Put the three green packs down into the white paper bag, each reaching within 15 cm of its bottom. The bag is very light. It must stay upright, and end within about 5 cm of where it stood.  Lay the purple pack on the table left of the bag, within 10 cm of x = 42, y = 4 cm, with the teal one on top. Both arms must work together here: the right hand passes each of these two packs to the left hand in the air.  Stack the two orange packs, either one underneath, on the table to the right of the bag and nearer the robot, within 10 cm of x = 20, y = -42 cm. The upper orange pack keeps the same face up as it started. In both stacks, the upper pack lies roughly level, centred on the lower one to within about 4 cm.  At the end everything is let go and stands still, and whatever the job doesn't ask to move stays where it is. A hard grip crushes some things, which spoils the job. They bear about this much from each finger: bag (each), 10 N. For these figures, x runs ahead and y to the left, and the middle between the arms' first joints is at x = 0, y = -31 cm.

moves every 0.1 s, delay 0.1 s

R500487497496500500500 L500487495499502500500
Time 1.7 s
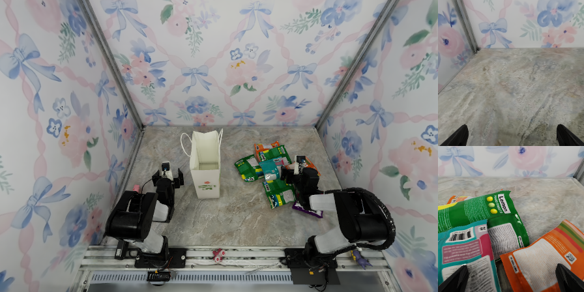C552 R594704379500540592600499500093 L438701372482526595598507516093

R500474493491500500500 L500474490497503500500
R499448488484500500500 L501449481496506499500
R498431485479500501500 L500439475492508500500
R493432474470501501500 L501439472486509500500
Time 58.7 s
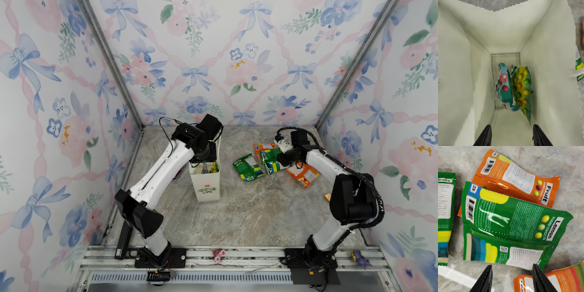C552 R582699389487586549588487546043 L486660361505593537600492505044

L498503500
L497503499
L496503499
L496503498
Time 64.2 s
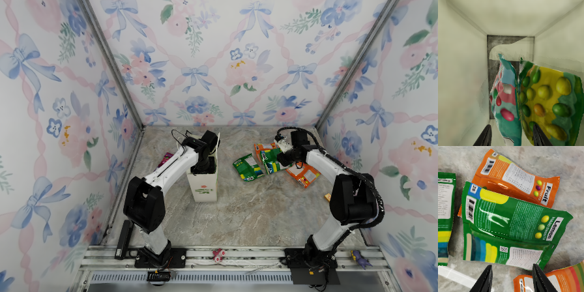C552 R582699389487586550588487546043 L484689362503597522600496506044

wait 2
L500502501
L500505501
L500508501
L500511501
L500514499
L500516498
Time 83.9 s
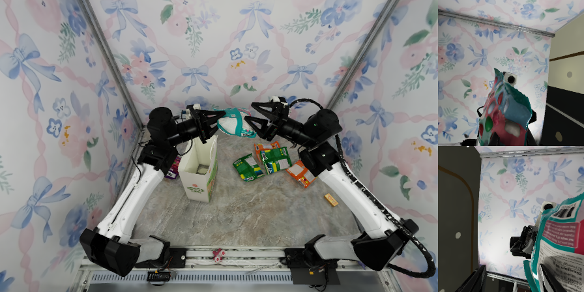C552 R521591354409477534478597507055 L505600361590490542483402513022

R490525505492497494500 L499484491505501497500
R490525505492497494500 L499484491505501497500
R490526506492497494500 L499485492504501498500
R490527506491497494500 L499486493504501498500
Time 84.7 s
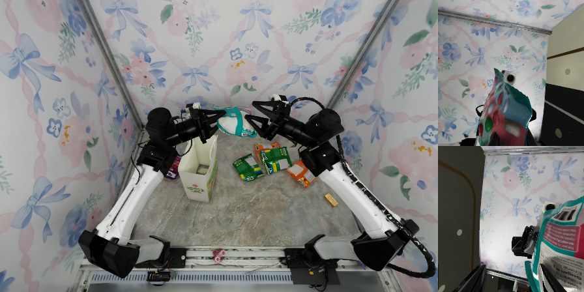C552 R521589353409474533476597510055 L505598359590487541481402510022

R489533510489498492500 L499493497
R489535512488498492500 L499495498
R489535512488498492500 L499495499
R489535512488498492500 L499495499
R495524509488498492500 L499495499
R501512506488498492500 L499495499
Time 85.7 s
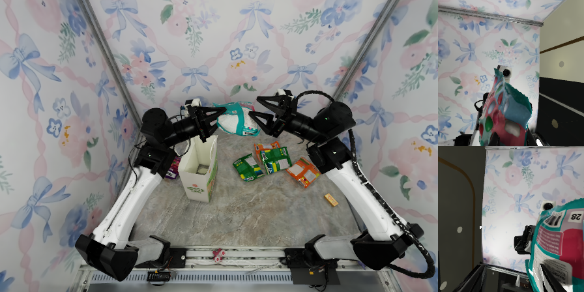C552 R524583350408476530478597509056 L505591354591480537477403504022

R526532500490500495500 L500521515494498504500
R526541494492499496500 L500521516494497504500
R515544494494498498500 L501520514495498504500
R507537496 L502519513495498504500
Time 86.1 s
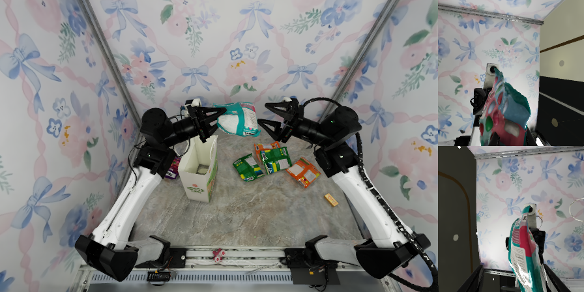C552 R531594352407485534483599499060 L505591354591481537478403505021

R505513494504499502500 L502518513495498503500
R506494491507500503500 L501517511494498503500
R508480488509500503500 L500513508495498502500
R508479488508500503500 L499510506496499501500
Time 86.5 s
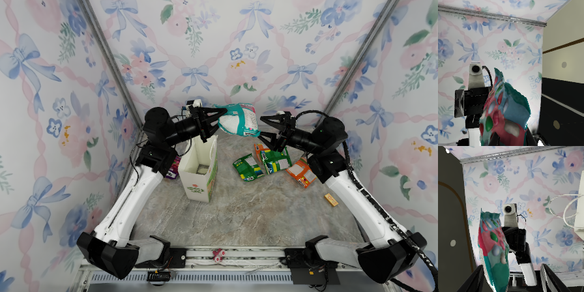C552 R530605353406488533485599494060 L506594356591484538480402507021

R508482490507500503500 L499507504
R507483491506501503500 L499505503
R507485492505501502500 L500504502
R505490495503501501500
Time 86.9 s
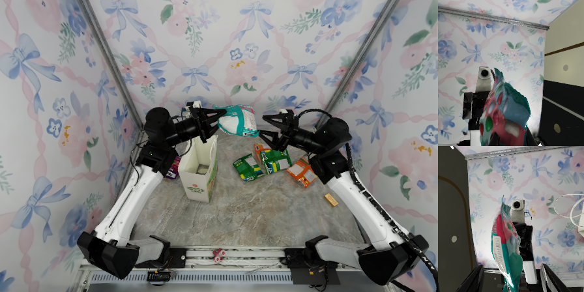C552 R531602351406485532483599497061 L505595357591485539480402508021

R502496499
hold
hold
hold
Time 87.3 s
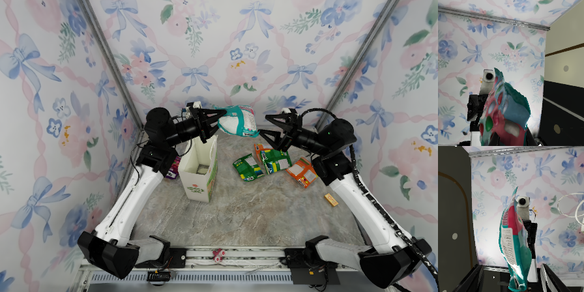C552 R532600350407484532483599500061 L505596357591485539480402509021

hold
hold
R500501502
R499502502
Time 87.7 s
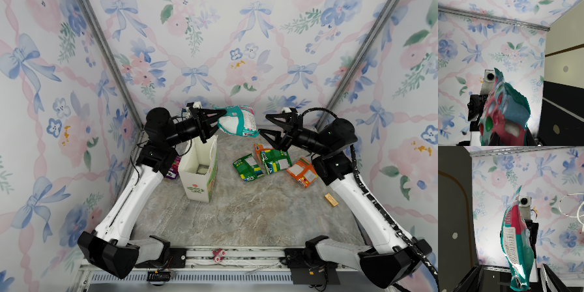C552 R532599350407483532483598500061 L505596357591485539480402510021

R499503502 L501499499
R499503503 L501499499
R499503503 L501499499
R500503502 L500499499
L500499499
hold
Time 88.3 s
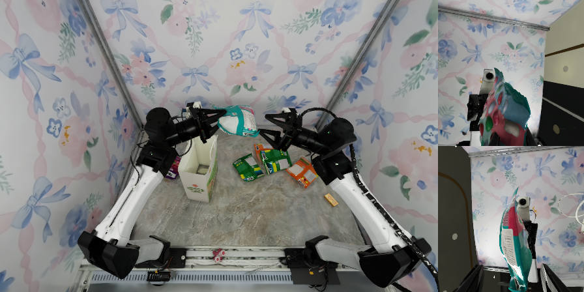C552 R532600350407484532483599499061 L505596357591485539480402509021

hold
R494499502
R487498504
R477497508
R470496510
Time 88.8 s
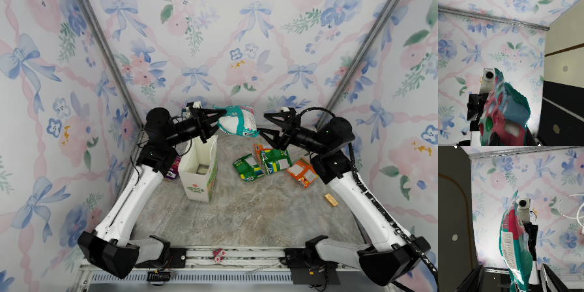C552 R530599351407484532483599499061 L505596357591485539480402509021

R471497511
R474497511
R481497508
R486497506
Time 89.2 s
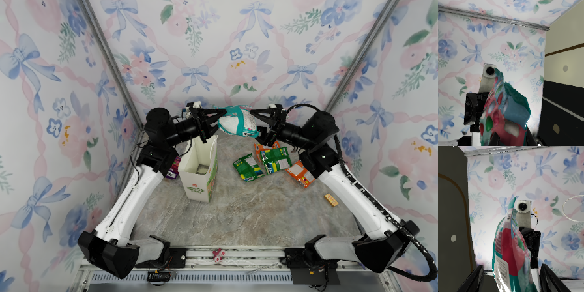C552 R520599355406485532483599498061 L505596357591485539480402509021

R493497503502501500493
R496497501502500501493
R497498500502500500465
R497498499502499500468
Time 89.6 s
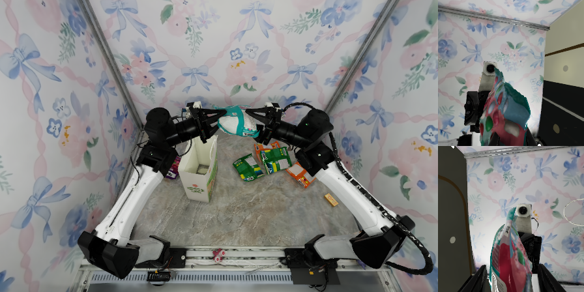C552 R519599356407485533483599498039 L505596357591485539480402509021

R497498499502499500484
R497500498
R497501498
R497501498
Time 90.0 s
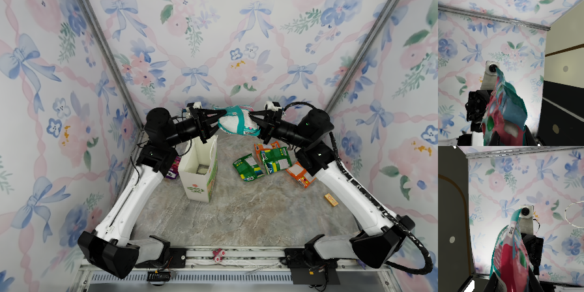C552 R519598356407484534483599500025 L505596357591485539480403510021

R497501498
R498500499 L500498499
R498500498 L501498499
R498501498 L501498499
R498500498
R499501498
R499501498
R499500498
R499501498
R499501498
R499501498
R499501498
R499501498
R499501498
R499501498
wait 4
R499502499
R499502499
R499502499499499500504
R499502499
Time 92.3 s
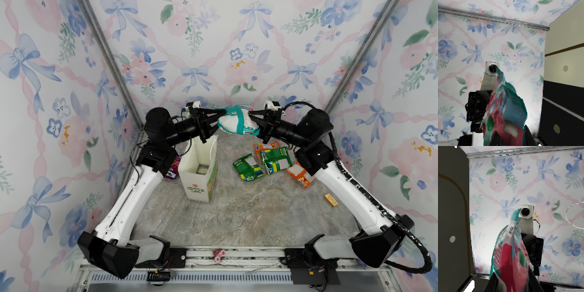C552 R518598356407484533483599501026 L505595358591485539480402509021

hold
R505501507499503500500
R506501508500504500500
R506501507500504500500
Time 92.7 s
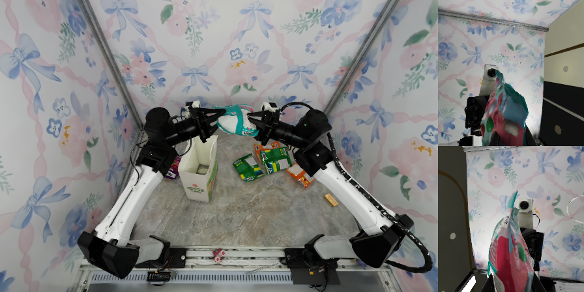C552 R516598354406484530483599500028 L505595358590485540480402508021

R505500506500503500494
R504500506500503500494
R504500505500503500495 L500499498
R503500504 L500498498
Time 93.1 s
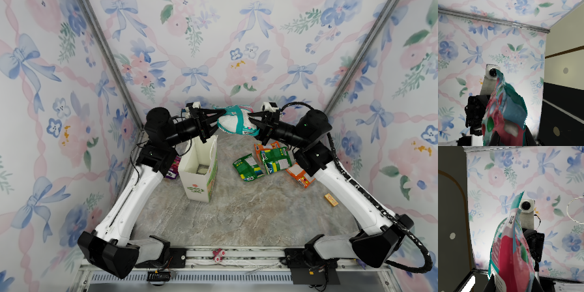C552 R517598354406484530483599500024 L505596358590486540480403510021

R502500503 L500497498
R502500503 L500497498
R502501503 L500497498
R502501503 L500497498
R502501503 L500497498
R502500502 L499497498
R501500502 L499497498
R501501502 L499497498
R501500502 L500497498
R501500502 L500497498
R501500502 L500497498
R501501502 L499497499
R501501502 L499497499
R501501502 L499497499
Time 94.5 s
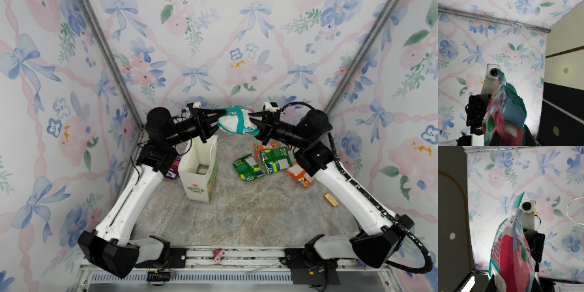C552 R517598354406484531483599501023 L505596358591486540480403511021

R500501502 L500498499
R500502502 L500498499
R500501502 L499498499
R500502502 L499498499
R500501502 L499498499
R500501501 L500498499
L500498499
L500498499
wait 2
L499498499
L499498499
L500498499
R500501501499500500504 L500498499
hold
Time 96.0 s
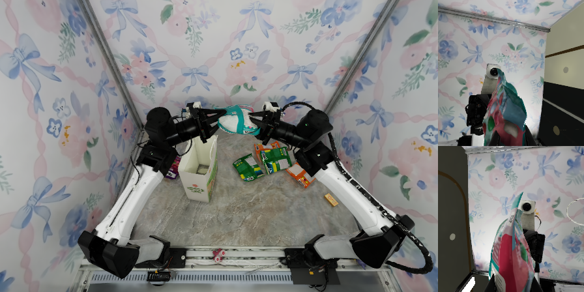C552 R517598355406484531483599500024 L505596358591486540480402510021

hold
R497499497
R497499497
R497499496
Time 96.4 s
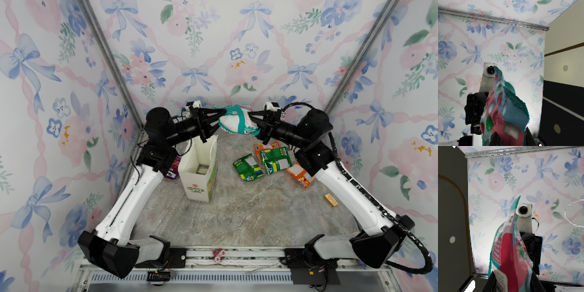C552 R518598356407485533483599499027 L505595358591485539480402508021

R497499497501498500493
R498499497501498500493
R498500497501498500495
R497502497
R497503497
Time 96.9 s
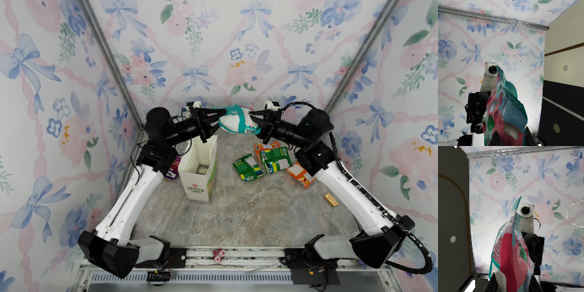C552 R518597356407484533483599500024 L505595358591485539480402509021

R497503497
R497502497
R497502498
R498502499
R499502500
R499502499
R499502499
R499502499
R499502500
R499502500
R499502500
hold
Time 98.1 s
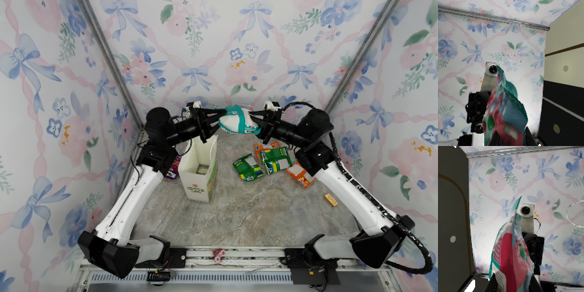C552 R518598356407484533483599500023 L505596358591485539480402509021

hold
hold
hold
L500500500501499500516
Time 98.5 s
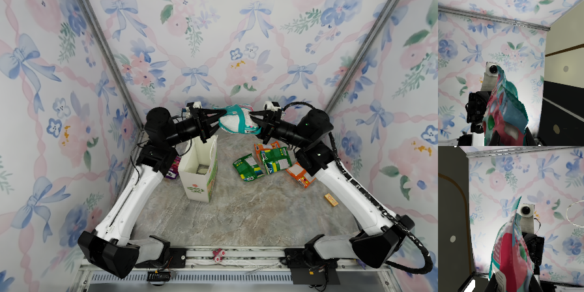C552 R518598356407484533483599500023 L505596358591486539480402510021

L500500500501499500516
L500501500500500501509
R502493498 L501506503
R502494498 L502506503
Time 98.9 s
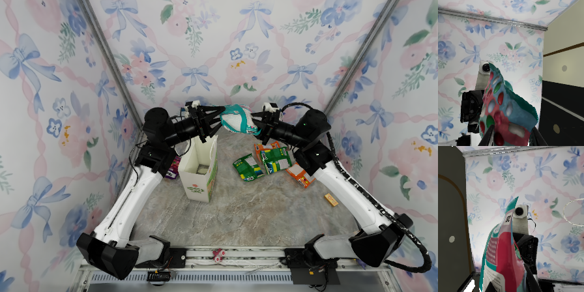C552 R517600356406485532484599498022 L505594357590484540479402508036

R502494498 L502505502
R502494499 L502505502
R502494498 L502505503
R502494498 L502505502
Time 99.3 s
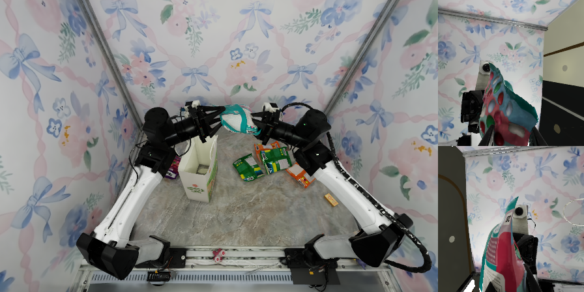C552 R517600356406485532484599498022 L505594357590484540480402507036

R502494498 L502505503
R502494498 L502505503
R501494497 L501505503
R501495497 L501505502
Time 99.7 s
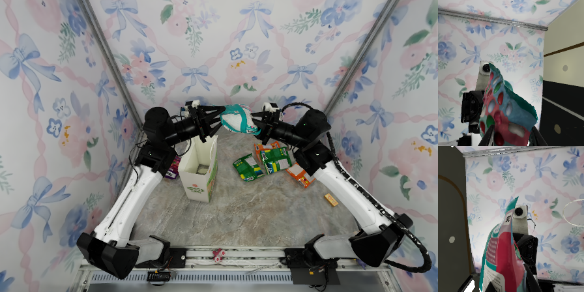C552 R518600356407485533484599498022 L505594357590485540480402507037

R501494497 L501504502
R501494496 L501504501
R501494497 L501504502
R501494497 L500503501
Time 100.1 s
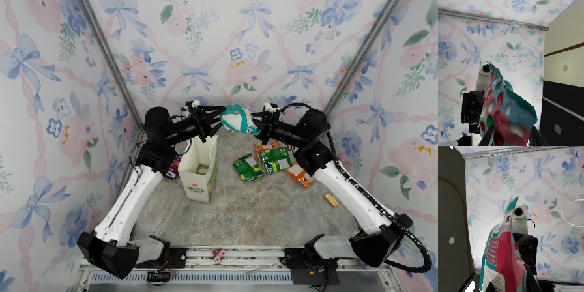C552 R518600356407486533484599498022 L505595357591485540480402508037

R501494497 L500503501
R501494497 L500503501
R501494498 L501503501
R501495498 L500503501
R501496498 L500503502
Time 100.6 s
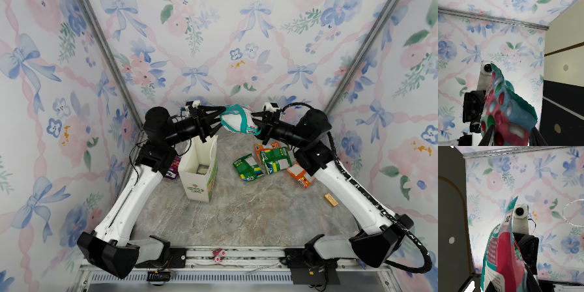C552 R518599356407485533484599498022 L505595357591485539480402508037

R500497499 L500503502
R500498499 L500503501
R500498499 L500503501
R500498499 L500503502
L500503502
R500498499 L500503502
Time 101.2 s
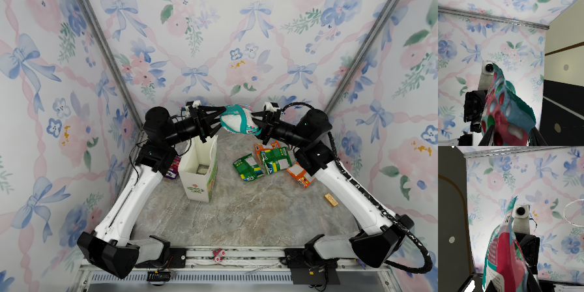C552 R518599356407485533484599499022 L505595357591485539481402508037

L500502501
L500502501
L500502501
L500502501
R500500500500500500504 L500502501
L500502501
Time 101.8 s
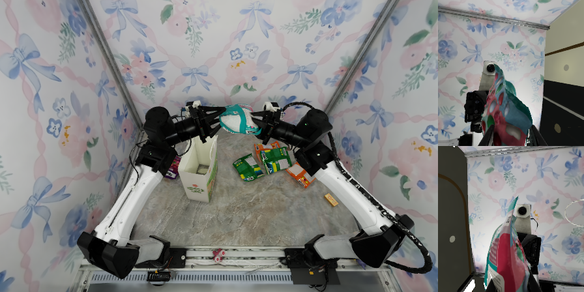C552 R518598356407484533483599500023 L505595357591485539481402508037

hold
hold
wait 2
R500501501499500500493
R500501501499500500493
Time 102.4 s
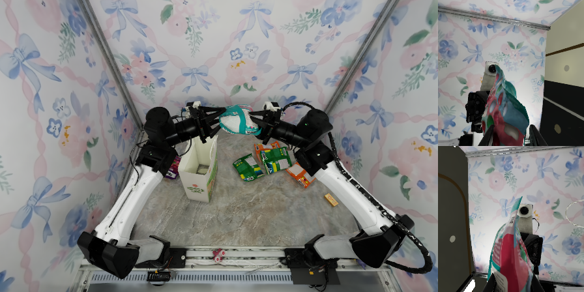C552 R518598356407484533483599500024 L505595357591486539481402509037

R500501501500500500495
hold
hold
hold
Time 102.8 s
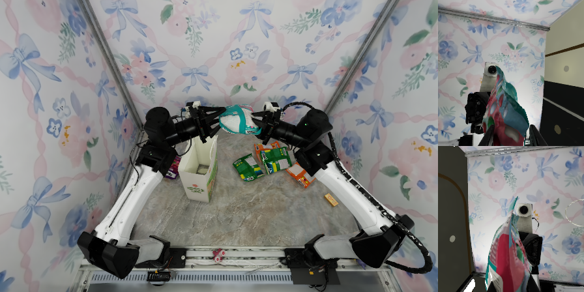C552 R518598356407484533483599500020 L505595358591486539481402509037

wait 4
L501500500500500500482
L501500500500500500482
L501499500500500500490
R500504501 L500496500
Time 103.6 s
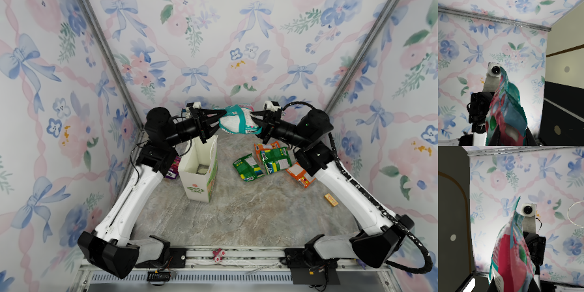C552 R518597355407483533482598501020 L505596358591486539481402510022

R500504501 L500496500
R499504501 L500496500
R499504501 L500496500
R499504501 L500496500
R500504501 L500496500
R499504501 L500496500
R499504501 L500496500
R499504500 L500496500
R499503501 L500496499
R499503500 L499496499
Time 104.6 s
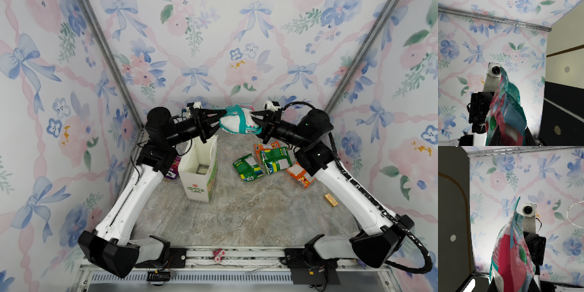C552 R518597356407483533482598501020 L505596358591487539481402510021

R499503500 L499496499
R499503500 L499496499
R499503500 L499496499
R499503500 L499496499
R499503500 L499496499
R499503500 L499496499
R499503500 L499496499
R499503500 L499496499
R499503500 L499496499
R499503500 L499496499
R499503500 L499496499
R499503500 L499496499
R499503500 L499496499
R499503500 L499496499
R499503500 L499497499
R500503500499500499526 L499497499
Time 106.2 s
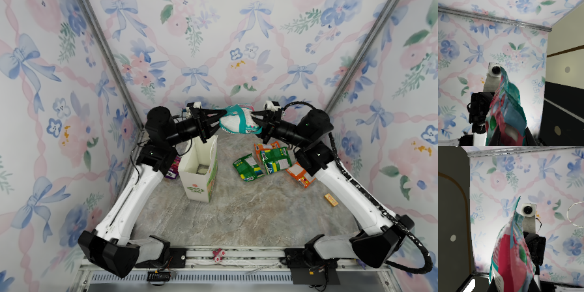C552 R518597356407483533482598501020 L505596358591487539481402510021

R501503500499500499526 L499497499
R503501500500500500524
R505498499501501501510
R505496499502501502505 L501502499
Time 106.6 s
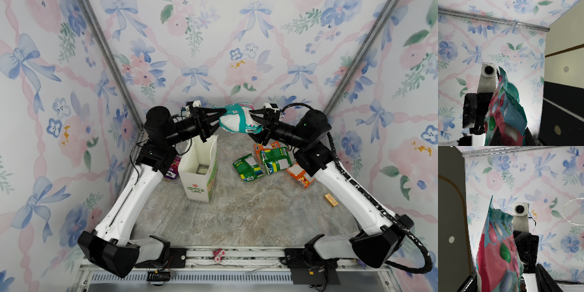C552 R517600356406486532485599498055 L505595358591486540481402509021

R506494500502501502500 L501502499
R505493501502501502500 L500502500
R504493501502501502500 L500502500
R504493500502501502500 L500502500
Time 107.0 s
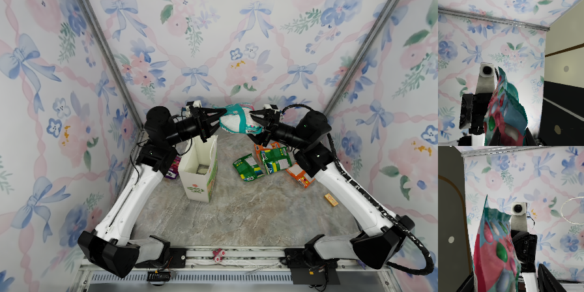C552 R518601355406486532484599498055 L505595358591486540481402509021

R504493501502501502500 L501502499
R504493500502501502500 L501502500
R503493500502501502500 L501502500
R503494500 L500503500
R503494500 L500503500
R503495500 L500503500
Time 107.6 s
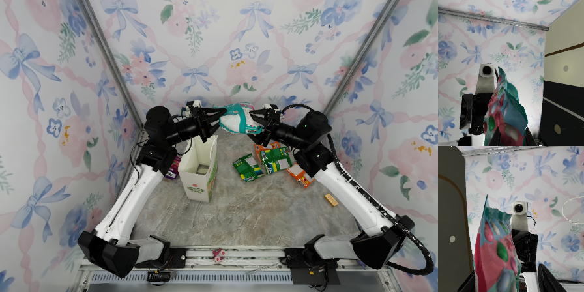C552 R518600355406485532484599498055 L505595358591485540480402508021

R502496500 L501504500
R502496501 L501504500
R501497501 L501505500
R501497501 L500505501
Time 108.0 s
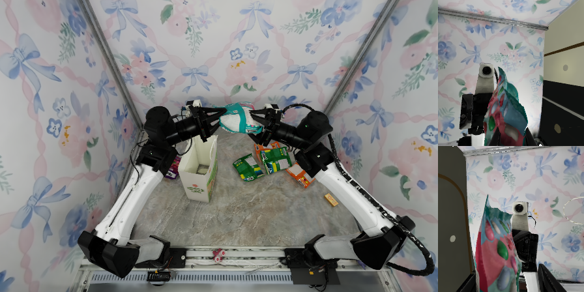C552 R518600355406485532483599498055 L505594358591485539480402507021

R500497500 L500505501
R500497500 L501505500
R500498500 L501505500
R500498500 L501504500
R500498500 L500504501
R500497500 L501503500
R500498500 L501503500
R500498500 L501503500
R500498500 L500503501
L500503501
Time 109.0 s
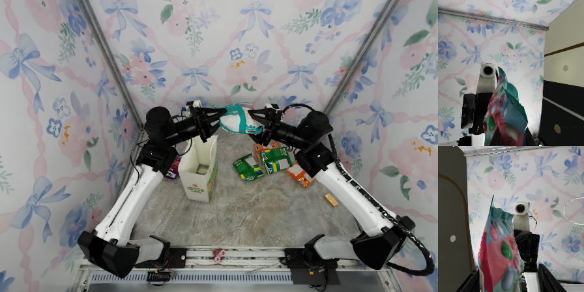C552 R518599355407484532483599499055 L505595358591485539480402508021

L500502500
hold
hold
hold
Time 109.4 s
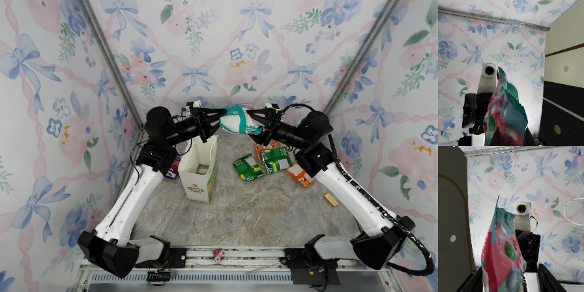C552 R518599355407484532483599499055 L505595358591486540481402509021

hold
R513499495
R526499491
R546500483
R558501475
R551512480503501496500 L487498506499495501500
